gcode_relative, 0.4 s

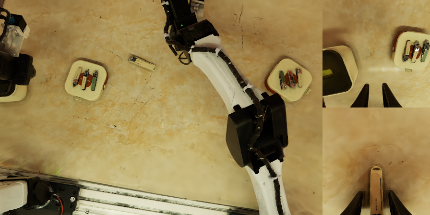R 527 -29 18, 52 -7 -85, -13 -99 1, 39. L 299 360 139, 18 0 -98, 0 -100 0, 19. Camera 150 0 767, 18 3 -98, 16 -99 0

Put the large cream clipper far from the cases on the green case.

T1 G91 G1 X0.0 Y-0.5 Z-0.1 A0.0 B0.0 C0.0 S39.3
T2 G91 G1 X0.0 Y0.0 Z0.0 A0.0 B0.0 C0.0 S19.5
